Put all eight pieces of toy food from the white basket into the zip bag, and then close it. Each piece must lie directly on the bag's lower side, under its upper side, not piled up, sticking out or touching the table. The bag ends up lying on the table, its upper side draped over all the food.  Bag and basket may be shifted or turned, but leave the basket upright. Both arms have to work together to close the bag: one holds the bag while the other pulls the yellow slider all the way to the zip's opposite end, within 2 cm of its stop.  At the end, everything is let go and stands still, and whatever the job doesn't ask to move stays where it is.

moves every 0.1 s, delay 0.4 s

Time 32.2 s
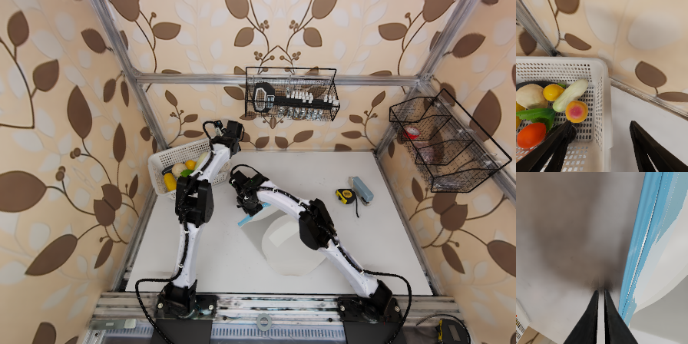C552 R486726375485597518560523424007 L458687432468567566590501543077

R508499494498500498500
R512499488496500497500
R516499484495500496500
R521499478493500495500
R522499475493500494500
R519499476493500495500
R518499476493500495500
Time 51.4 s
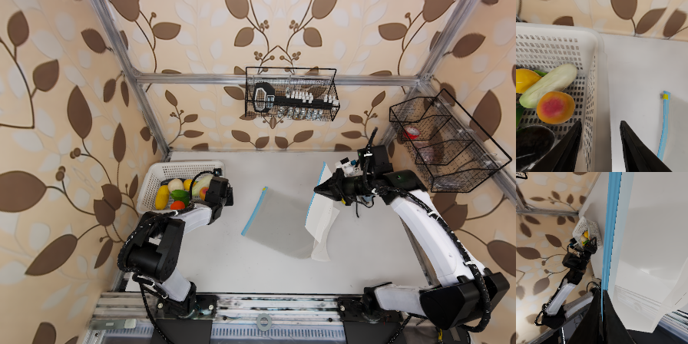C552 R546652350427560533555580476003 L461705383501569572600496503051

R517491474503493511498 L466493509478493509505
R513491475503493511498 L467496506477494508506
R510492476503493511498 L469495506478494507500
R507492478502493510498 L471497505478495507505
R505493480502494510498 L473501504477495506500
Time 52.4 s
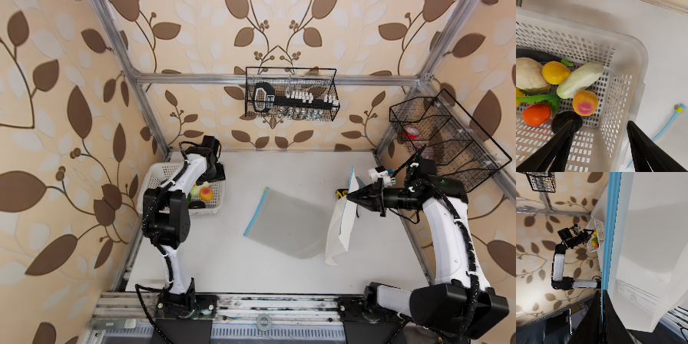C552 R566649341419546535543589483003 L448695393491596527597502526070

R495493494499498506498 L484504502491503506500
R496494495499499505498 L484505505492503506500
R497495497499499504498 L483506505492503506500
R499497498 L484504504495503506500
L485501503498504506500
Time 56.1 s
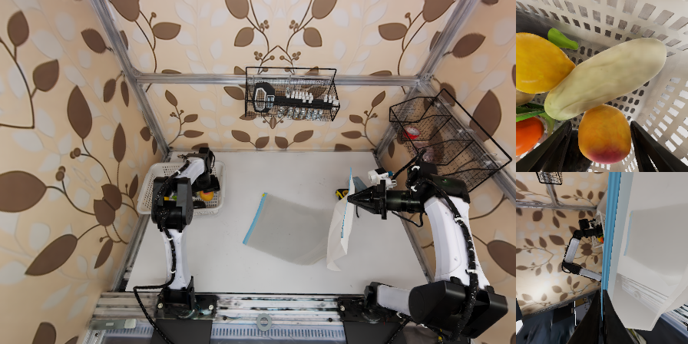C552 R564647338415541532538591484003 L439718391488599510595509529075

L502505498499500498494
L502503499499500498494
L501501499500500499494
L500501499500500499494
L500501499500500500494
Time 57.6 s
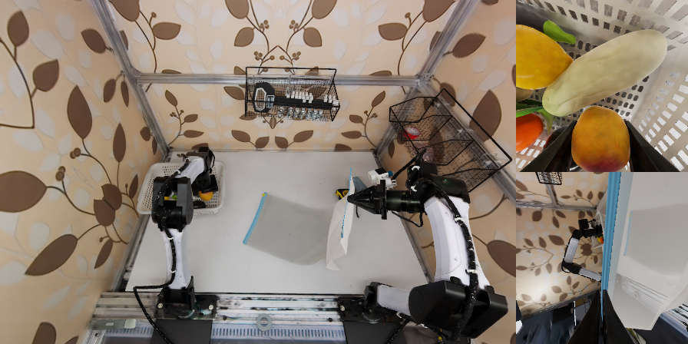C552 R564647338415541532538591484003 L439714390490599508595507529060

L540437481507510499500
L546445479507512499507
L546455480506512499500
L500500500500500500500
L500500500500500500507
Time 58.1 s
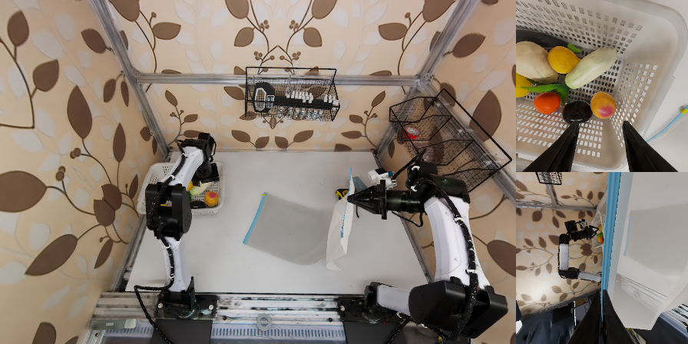C552 R564647338415541532538591484003 L448693387492598516598504522058

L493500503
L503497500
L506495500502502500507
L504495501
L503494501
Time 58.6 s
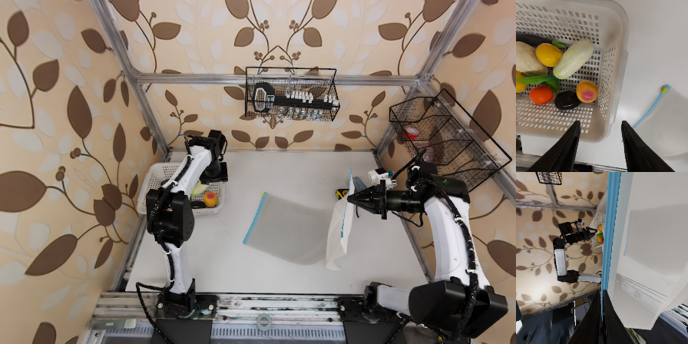C552 R564647338415541532538591484003 L454688384494598518599503516053

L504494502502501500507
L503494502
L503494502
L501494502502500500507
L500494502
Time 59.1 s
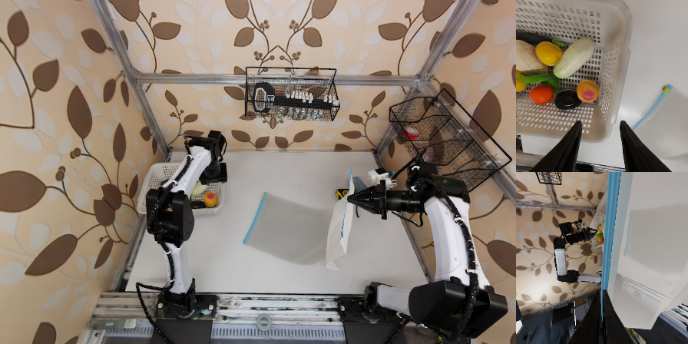C552 R564647338415541532538591484003 L455688384494598518599503515049

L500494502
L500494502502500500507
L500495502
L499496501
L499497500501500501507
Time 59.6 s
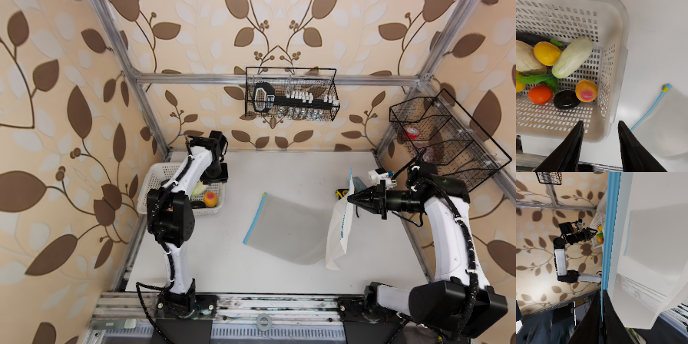C552 R564647338415541532538591484003 L456688384494598518599503514045

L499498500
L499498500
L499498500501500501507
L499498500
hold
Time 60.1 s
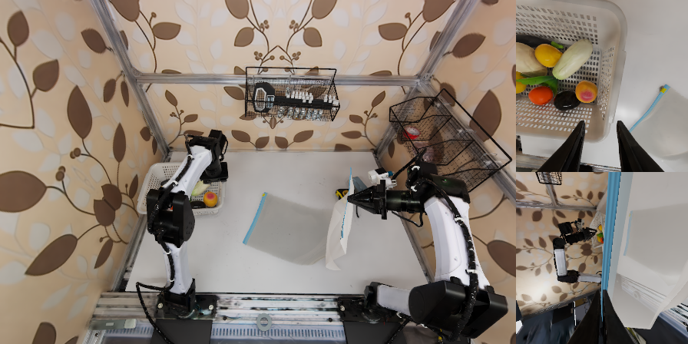C552 R564647338415541532538591484003 L456687384495598519599503514040

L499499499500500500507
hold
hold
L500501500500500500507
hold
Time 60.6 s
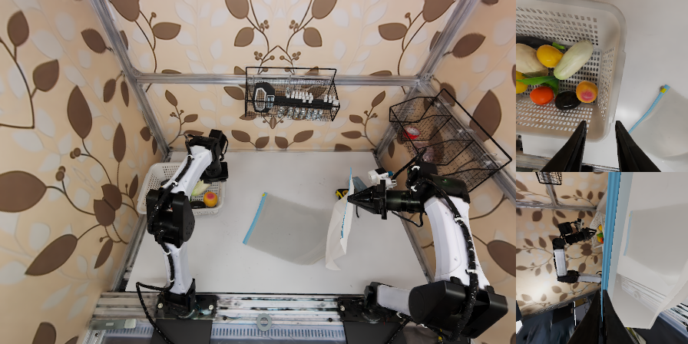C552 R564647338415541532538591484003 L456686384494598520599503514036

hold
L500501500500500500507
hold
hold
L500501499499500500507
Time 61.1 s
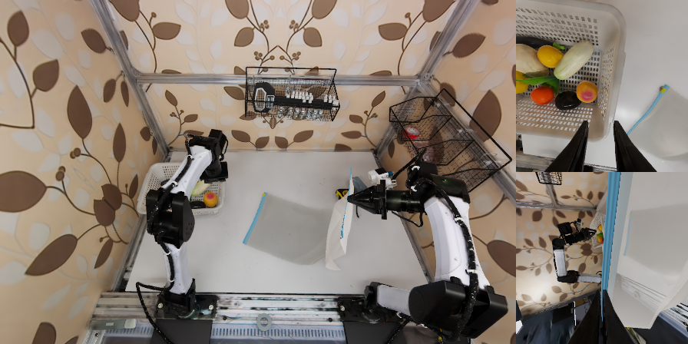C552 R564647338415541532538591484003 L456686384494598520599503514033

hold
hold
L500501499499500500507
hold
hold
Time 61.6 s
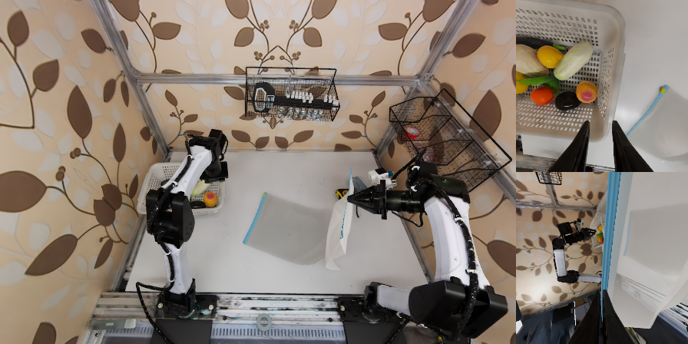C552 R564647338415541532538591484003 L456686384494598520599503514028

L500501499499500500507
hold
hold
L500501499500500500507
hold
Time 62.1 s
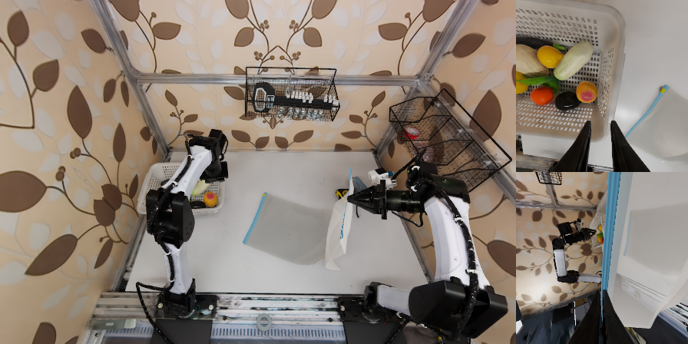C552 R564647338415541532538591484003 L456686384494598520599503514024

hold
L500501500500500500507
hold
hold
L500501500500500500507
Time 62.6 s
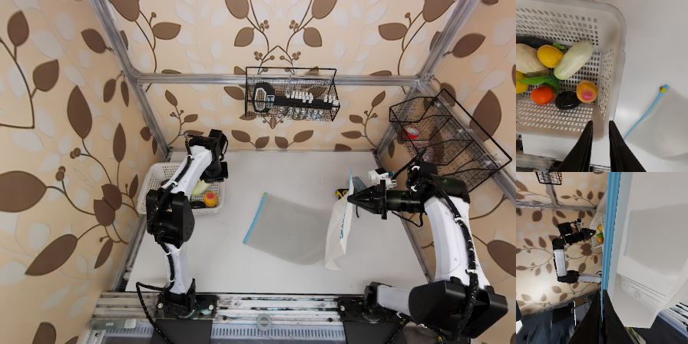C552 R564647338415541532538591484003 L456686384494598520599503514020

hold
hold
L500501500500500500507
hold
hold
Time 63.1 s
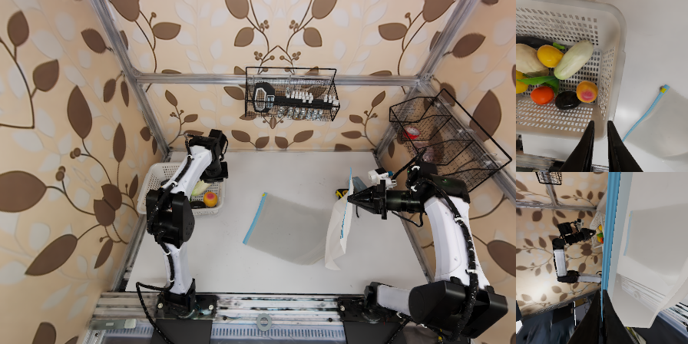C552 R564647338415541532538591484003 L456686384494598520599503514015

L500500501500500500507
hold
hold
L500500501500500500507
hold
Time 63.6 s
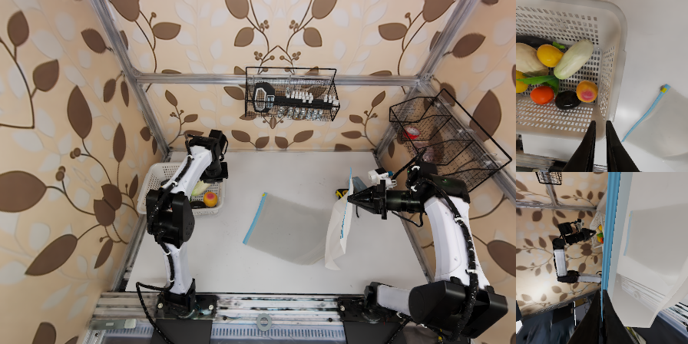C552 R564647338415541532538591484003 L456687384494598519599504514012

hold
L500500501500500500507
hold
hold
L500500501500500500507
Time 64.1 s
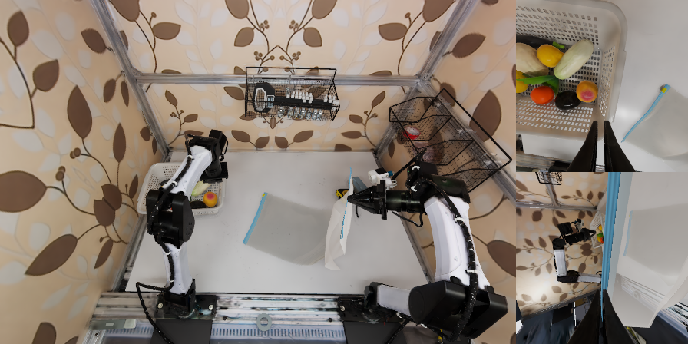C552 R564647338415541532538591484003 L456687384494598519599504514008

L500499501
L501499501
L501499500500500500507
L500500500
hold
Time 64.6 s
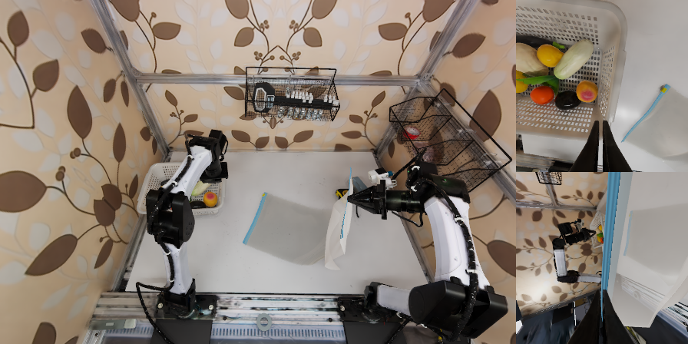C552 R564647338415541532538591484003 L456687384494598519599504514003

L500501500500500500507
hold
L498502500499492497514
L496503500498484495508
L495505499497477493508
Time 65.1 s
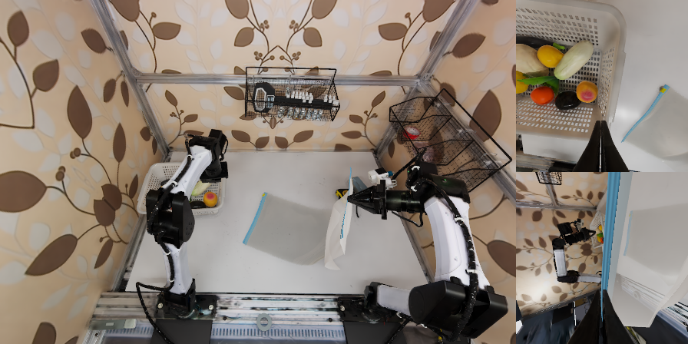C552 R564647338415541532538591484003 L456686384494598520599503514000

L493509499496473491500
L492514497494471491512
L492516497494470490509
L493515497494470490513
L494514497494470490509
L494515497493470491513
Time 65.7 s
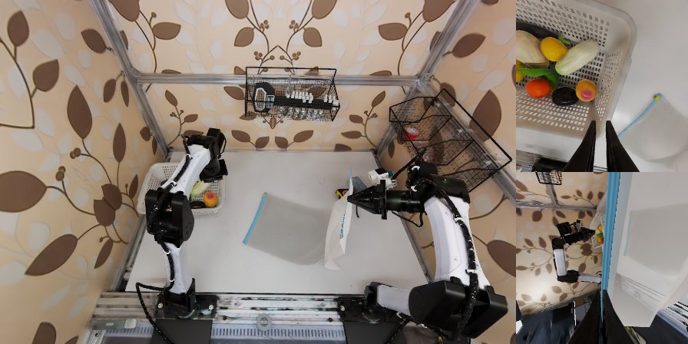C552 R564647338415541532538591484003 L454686385496598518594498535017

L494516496493470491508
L494515496493470491512
L493514496493469491509
L493515496492469491513
L493516495491469491508
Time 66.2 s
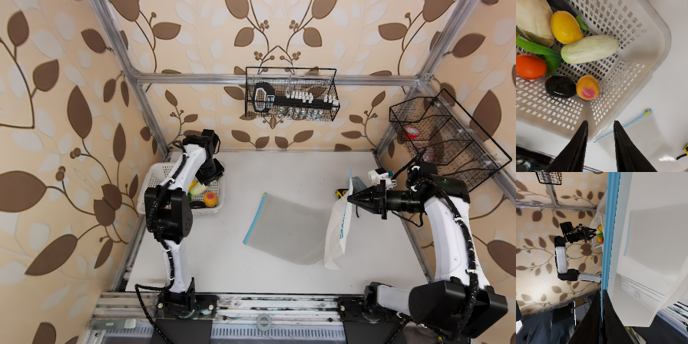C552 R564647338415541532538591484003 L452690385499599513576492564037

L494515495491469492512
L494514495492469492509
L495513495492470492513
L495514495491470492508
L497513494492477493500
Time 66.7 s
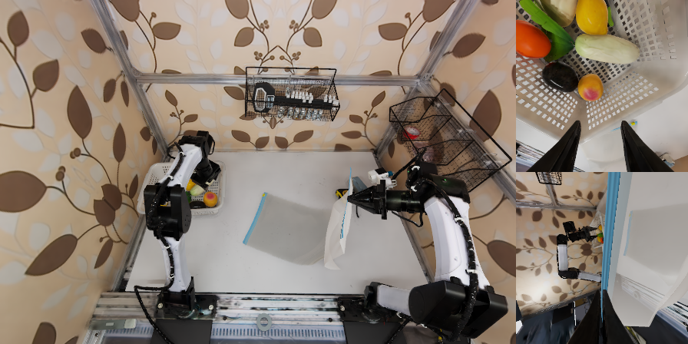C552 R564647338415541532538591484003 L448694385504600509549490587057

L497512494492478494509
L497512493492478494509
L497511493492480494500
L496514493491479494506
L497514493490477493506
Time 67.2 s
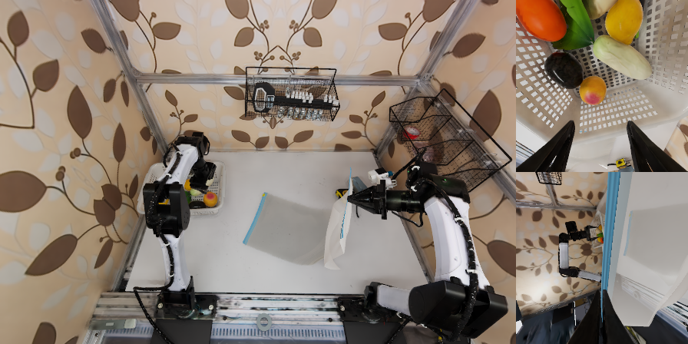C552 R564647338415541532538591484003 L446696386507600507520492598073

L498513493491480494500
L500510493492486495500
L501507493494491496500
L502506493495494497500
L501507492495496497500
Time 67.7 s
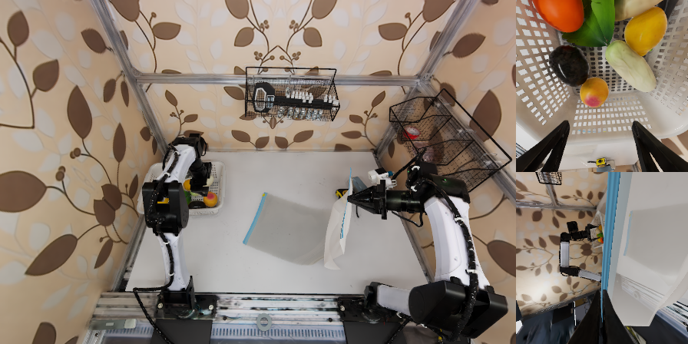C552 R564647338415541532538591484003 L444698386511599504497496600083

L501507492495497497500
L501507492495498498500
L500506493495498498500
L501505494496499499500
L500503496
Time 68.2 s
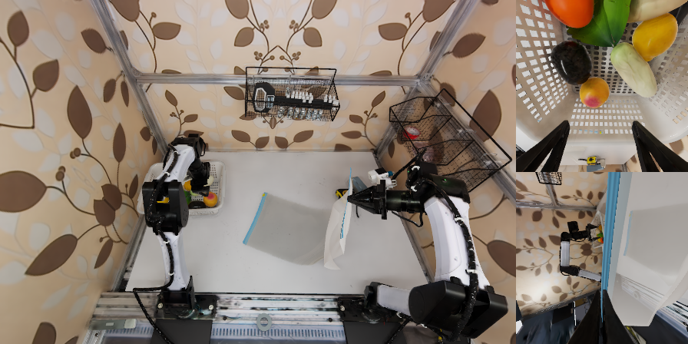C552 R564647338415541532538591484003 L444699386512599504490498600083

L500501498
hold
hold
hold
L500504498502500504500
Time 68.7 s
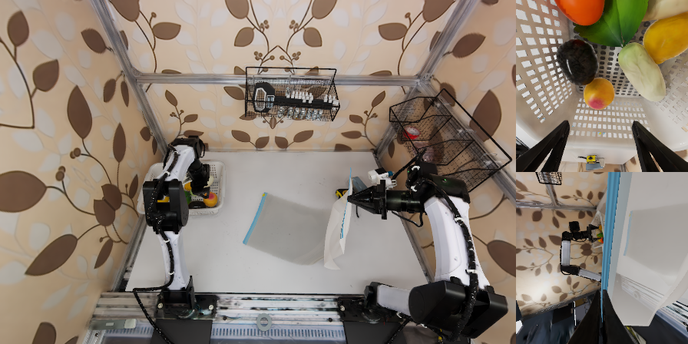C552 R564647338415541532538591484003 L444700384514599500489502599083

L501507496505500508500
L501508495508500512500
L501499501513500514500
L500497511515500511500
L497502517514500508500
L496514518511500505500
L496521516509500504500
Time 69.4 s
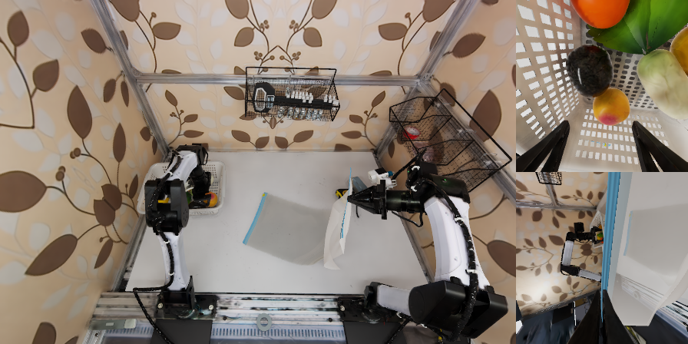C552 R564647338415541532538591484003 L445708378507600495488506599083

L497523515508500504500
L497524515507500503500
L498522512505500503500
L498521509503500503500
L498513510504500503500
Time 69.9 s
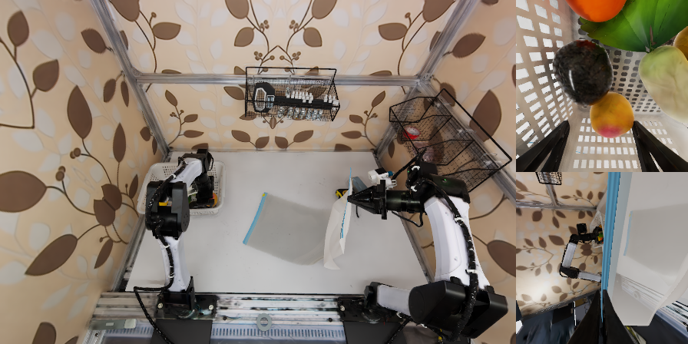C552 R564647338415541532538591484003 L445714380503600504488497599083

L498506510504500503500
L498502509504501503495
L498501507503501503495
L498501506503501503494
L498501506503501503494
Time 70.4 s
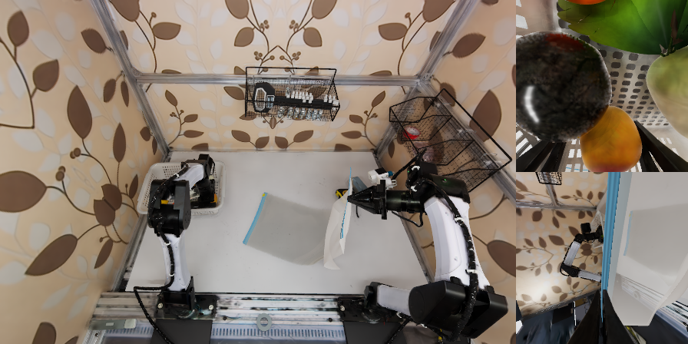C552 R564647338415541532538591484003 L445721381503600505488496599083

L499501505502501502494
L499501503501501501494
L499501501500500501494
L500500501500500500494
L501499501500500500494
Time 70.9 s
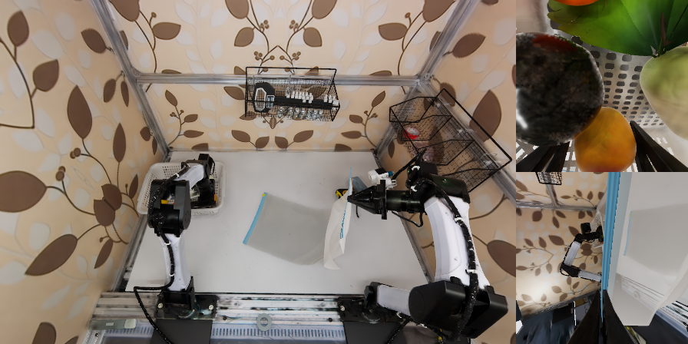C552 R564647338415541532538591484003 L445721383501600507488493599073

L500499501500500500494
L501499500500500500494
L500499501501500500494
L500499501501500500495
L500499501501500500507
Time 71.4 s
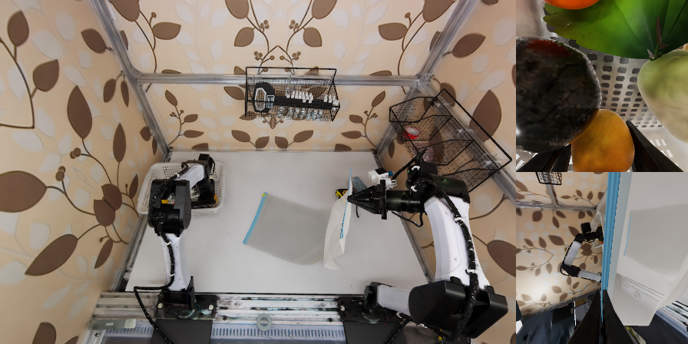C552 R564647338415541532538591484003 L444721383501600507488493599063

L500483499
L500466497
L502445496503503500500
L504425495506507500500
L510413491509511500500
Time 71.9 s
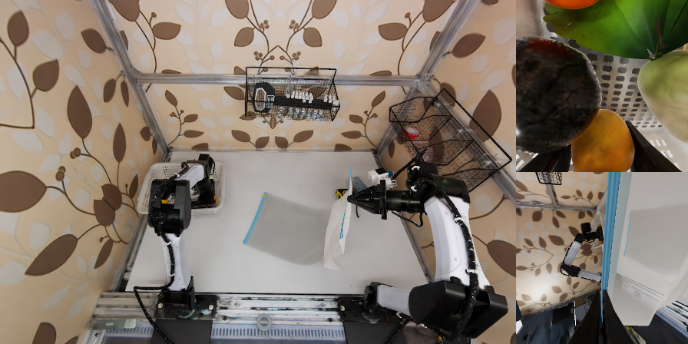C552 R564647338415541532538591484003 L444721383501600507488493599062

L515411488509515500500
L525423482507520500500
L533435479505524501500
L539454476502526501500
L541466477501526501500
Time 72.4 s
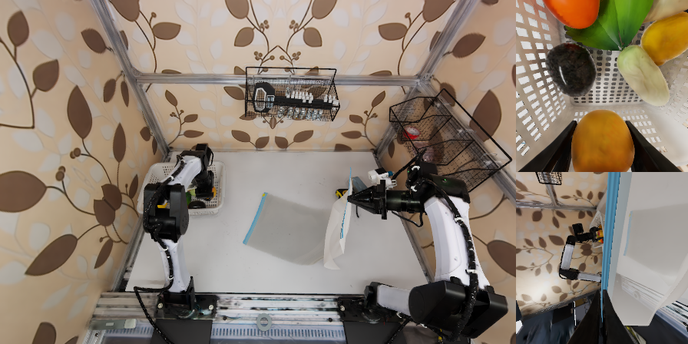C552 R564647338415541532538591484003 L447700383501599514495486599062

L529475482501519500500
L530481485502518500500
L534484486503519499500
L530484489503517498500
L534489488503518498500
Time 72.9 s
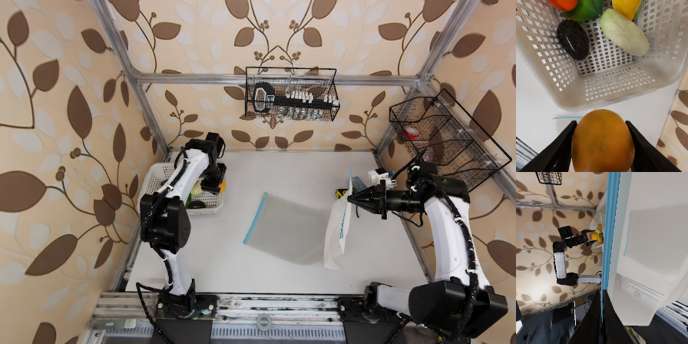C552 R564647338415541532538591484003 L461686376503599514526485596062

L535493488502518498500
L534496489502517498500
L537502488500518499500
L538508489499518499500
L538513491499517499500
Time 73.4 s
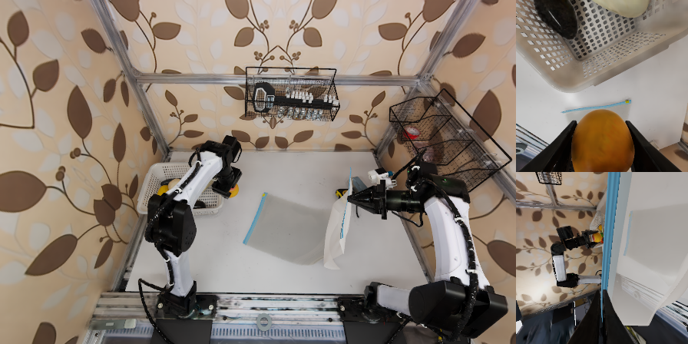C552 R564647338415541532538591484003 L473686372505599513545486588062

L539517492498517499500
L541517493499517499500
L542517492499517499500
L543516493499517499500
L544514494499517498500
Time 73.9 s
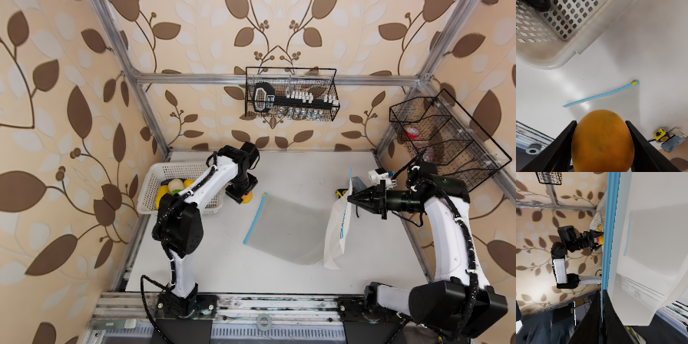C552 R564647338415541532538591484003 L487690366506599510564489576062

L544513496500517498500
L532507498500512497500
L531509496500512497500
L533512496499513497500
L539517495499515498500
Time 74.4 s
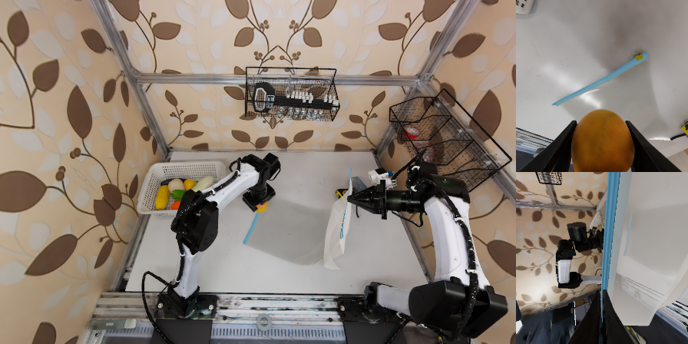C552 R564647338415541532538591484003 L502699362504600505580494560062

L531513496499512498500
L521518496499509497500
L511518500500505496500
L506522502500503497500
L505522501500503497500
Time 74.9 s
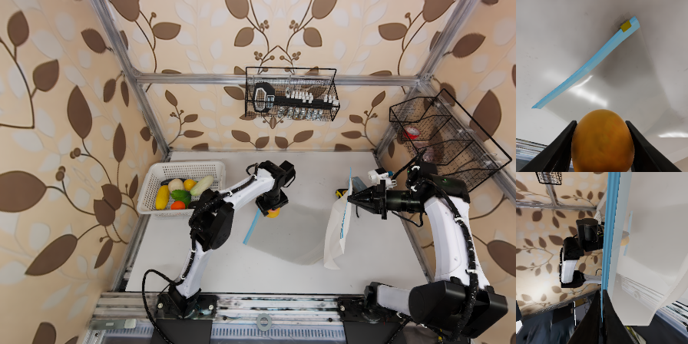C552 R564647338415541532538591484003 L514707359503600502588496547062

L505520502500502497500
L505517502500502497500
L505514502500501497500
L504513501
L503513500
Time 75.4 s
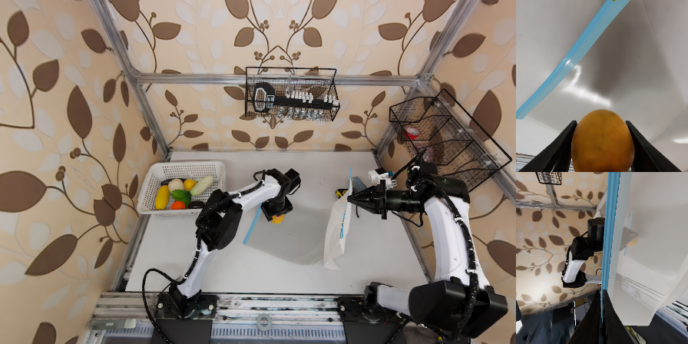C552 R564647338415541532538591484003 L516714358503600502590496542062

L502512499
L502512499
L502512499
L502509499
L502506499
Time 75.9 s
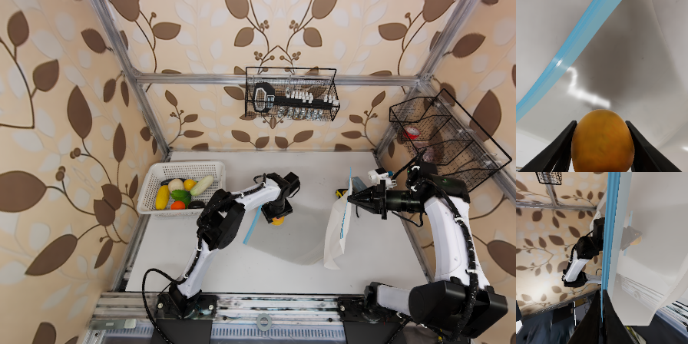C552 R564647338415541532538591484003 L517719359505600503591495542062

L501503499
L501502499
L501503498
L501503498
L501503498
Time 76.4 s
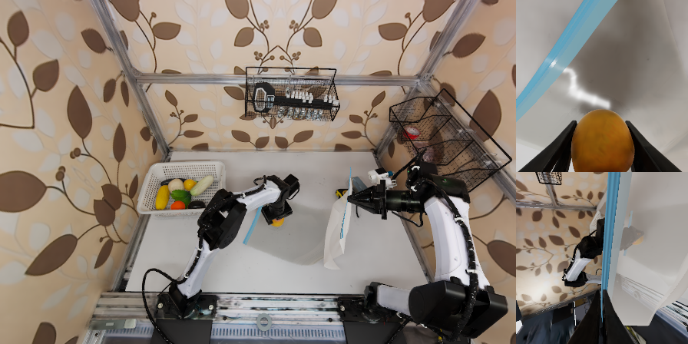C552 R564647338415541532538591484003 L517721359505600503591494542062

hold
hold
hold
hold
hold
hold
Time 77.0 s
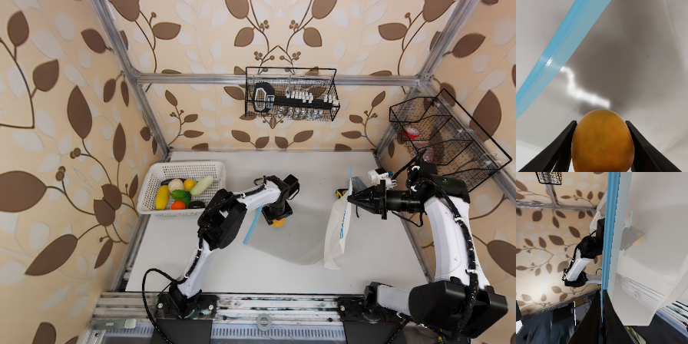C552 R564647338415541532538591484003 L518722358506600502591493542062

L499500500500500501526
L499500500500500501526
L499500500500500501515
hold
L500498501
L500498502
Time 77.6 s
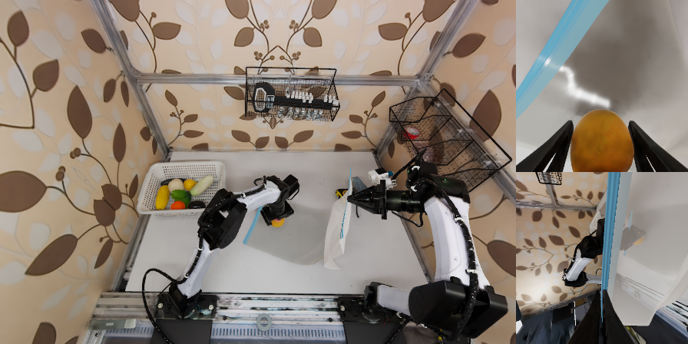C552 R564647338415541532538591484003 L518722358506600502591494542087

L500485501
L499473501
L497458501501503499500
L496447501502507498500
L478440507504512496500
L462433512506516494500
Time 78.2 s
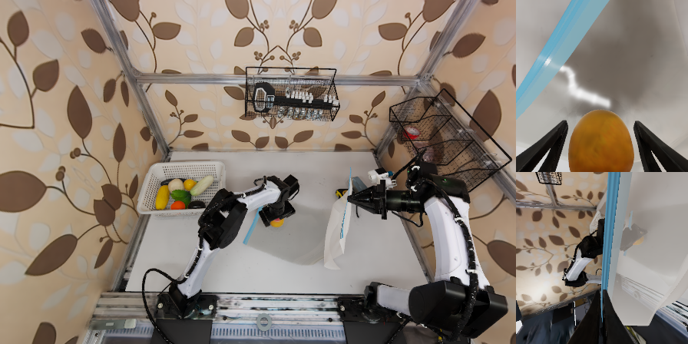C552 R564647338415541532538591484003 L517721358505600501591495542087

L455439516507515493496
L454452514506514495500
L460467509505513496500
L474479503503512498500
L474478503504511497500
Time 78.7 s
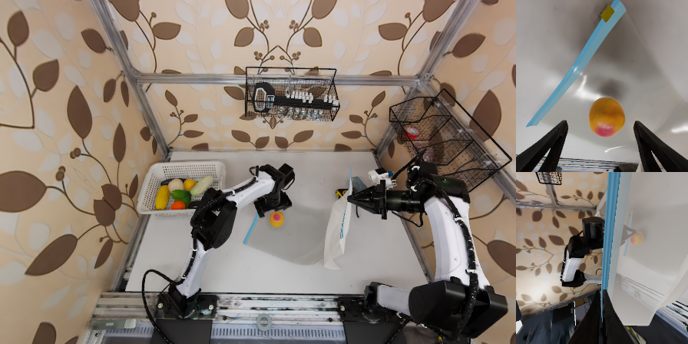C552 R564647338415541532538591484003 L508704364509599505594490532086

L473472507506510496500
L466468510507510496500
L472469509507508496500
L473471508507509497495
L473472508507510497495
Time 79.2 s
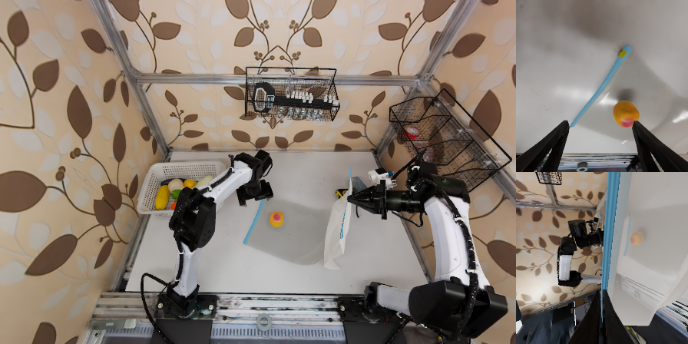C552 R564647338415541532538591484003 L494699368510599506597489521084

L468470510508510497500
L473471509508508497500
L474468509509508497500
L475466510509510497500
L471463513510510497500
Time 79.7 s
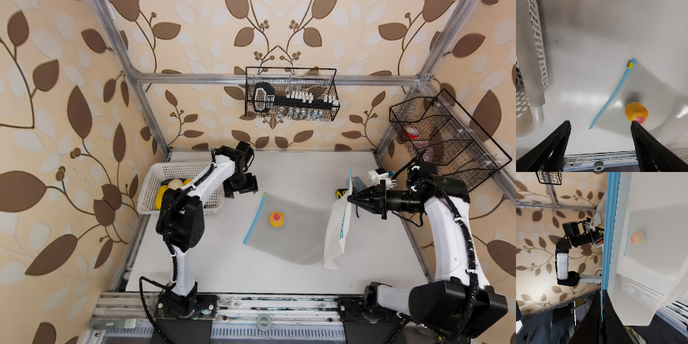C552 R564647338415541532538591484003 L480693374512599510598487513080

L475465513511508497500
L474465513511509498495
L475465512512511499495
L470462516513512499500
L475467514512510499500
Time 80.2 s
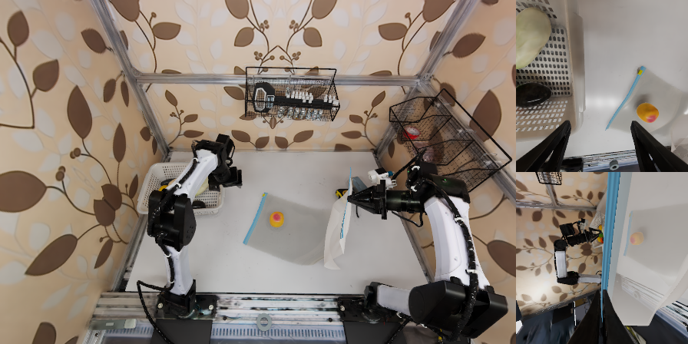C552 R564647338415541532538591484003 L466688379513598514599486507080

L475471515512512500500
L474477516512515501500
L470478520513517502500
L467487525515520503495
L469498528515524505495
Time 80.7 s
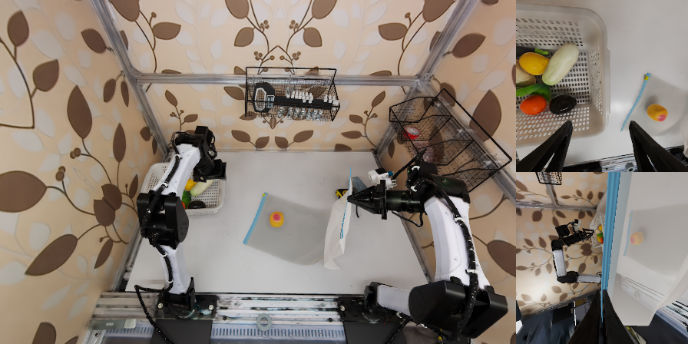C552 R564647338415541532538591484003 L454682384514597520599487496075

L483501523512520503500
L488510525513522504500
L490516526514524505500
L491525528515526506500
L492526528515525506500
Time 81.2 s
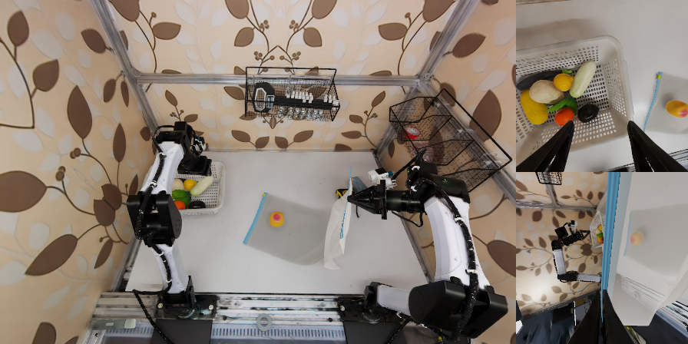C552 R564647338415541532538591484003 L440680391514595528597493476071

L497522527514522505500
L501515526514519503500
L503509524513515502500
L503507520512512501500
L503505518510510501500
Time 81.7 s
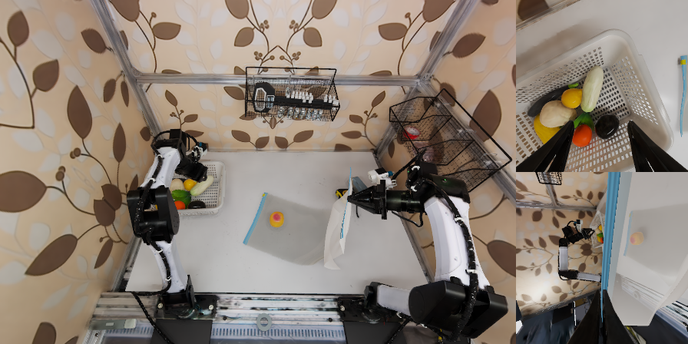C552 R564647338415541532538591484003 L435692395515594530587501452071

L503504516509508500500
L502503515509507500500
L503503513508506499500
L503503513508506499500
L503502513507506499500
